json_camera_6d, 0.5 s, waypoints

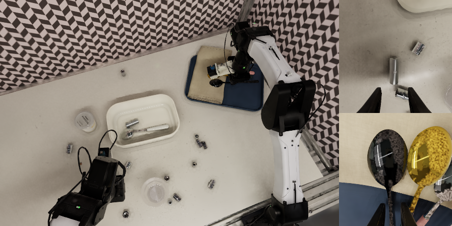R 253 -133 870, 0 39 92, -8 -92 39, 19. L -179 218 674, -5 8 100, 100 -8 5, 36. Camera 766, 1 -40 -92
{"right": {"position": [0.253, -0.133, 0.870], "rotation": [-0.997, 0.070, -0.033, -0.078, -0.917, 0.392], "gripper": 0.019}, "left": {"position": [-0.179, 0.218, 0.674], "rotation": [-0.080, -0.994, 0.081, 0.996, -0.076, 0.054], "gripper": 0.036}}

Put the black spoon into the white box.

{"right": {"position": [0.253, -0.128, 0.873], "rotation": [-0.997, 0.067, -0.036, -0.076, -0.913, 0.401], "gripper": 0.019}, "left": {"position": [-0.179, 0.218, 0.674], "rotation": [-0.083, -0.994, 0.077, 0.995, -0.079, 0.055], "gripper": 0.036}}
